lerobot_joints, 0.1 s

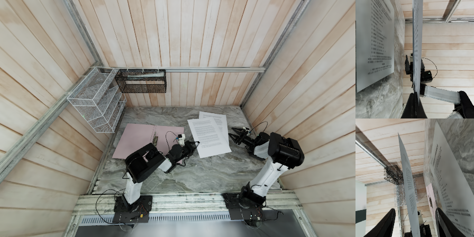R joints -28 119 39 67 -75 88, 401 -337 92, 69 72 -5, -17 9 -98, 56. L joints -48 116 39 74 9 -89, 305 -76 113, 55 -84 -6, 3 -5 100, 1. Camera -50 62 802, 63 -1 -77, -2 -100 0
{"right_j1.pos": -28.1, "right_j2.pos": 118.5, "right_j3.pos": 39.3, "right_j4.pos": 66.6, "right_j5.pos": -74.7, "right_j6.pos": 88.4, "right_grip.pos": 60, "left_j1.pos": -47.9, "left_j2.pos": 115.6, "left_j3.pos": 38.6, "left_j4.pos": 73.6, "left_j5.pos": 8.8, "left_j6.pos": -89.1, "left_grip.pos": 1}

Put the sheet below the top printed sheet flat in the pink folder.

{"right_j1.pos": -28.3, "right_j2.pos": 115.6, "right_j3.pos": 40.3, "right_j4.pos": 74.7, "right_j5.pos": -77.0, "right_j6.pos": 89.6, "right_grip.pos": 61, "left_j1.pos": -47.8, "left_j2.pos": 113.3, "left_j3.pos": 37.2, "left_j4.pos": 75.8, "left_j5.pos": 9.4, "left_j6.pos": -90.0, "left_grip.pos": 0}
